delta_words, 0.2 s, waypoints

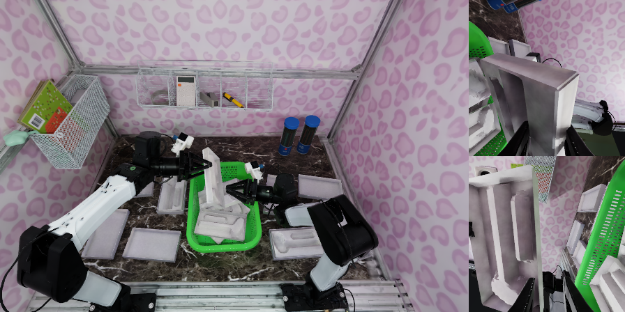R -9 667 410, -99 -1 14, 2 98 21, 28. L -81 572 433, 95 25 18, 29 -94 -20, 35. Camera 876, 1 77 64, 100 -1 0

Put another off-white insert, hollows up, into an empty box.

R right 11 up 5 near 5 tipaway 2 tipright 3 open 1 L left 29 down 20 near 11 tipnear 1 ccw 2 tipleft 7 close 35
